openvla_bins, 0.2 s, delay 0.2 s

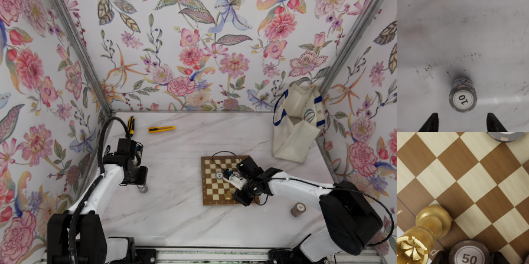R 175 264 889, -22 46 86, 62 -61 49, 49. L -243 189 857, 2 38 93, 100 6 -4, 49. Camera 888, 0 -64 -77

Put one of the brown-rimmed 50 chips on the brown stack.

128 129 129 128 128 128 130 128 128 128 128 128 128 130
